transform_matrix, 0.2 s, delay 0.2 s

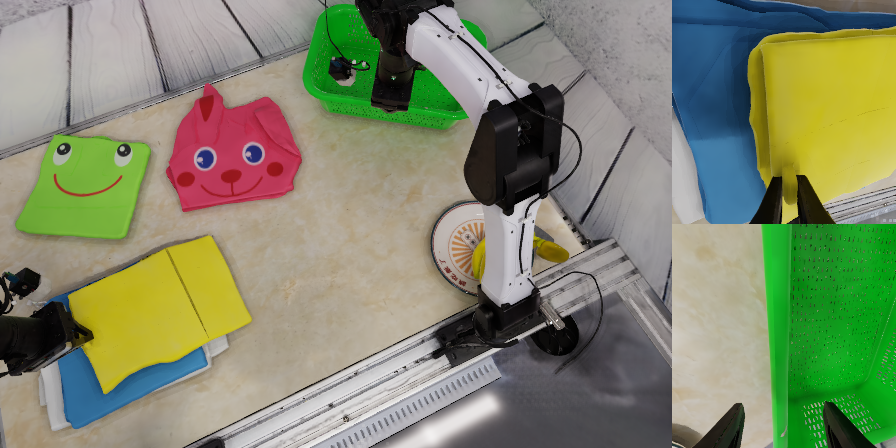R 454 -320 137, 20 -15 -97, 79 -56 25, 55. L 263 343 92, 1 -26 -97, 10 -96 26, 9. Camera 4 2 809, 34 -15 -93, -42 -91 0
right matrix: 0.581 0.789 0.200 0.454 0.814 -0.560 -0.154 -0.320 -0.009 0.252 -0.968 0.137; gripper: 0.055
left matrix: 0.995 0.096 0.011 0.263 0.095 -0.961 -0.261 0.343 -0.014 0.261 -0.965 0.092; gripper: 0.009

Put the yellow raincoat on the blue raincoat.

right matrix: 0.581 0.789 0.200 0.454 0.814 -0.560 -0.153 -0.320 -0.009 0.252 -0.968 0.137
left matrix: 0.996 0.092 0.007 0.261 0.091 -0.960 -0.264 0.345 -0.017 0.264 -0.964 0.098; gripper: 0.000
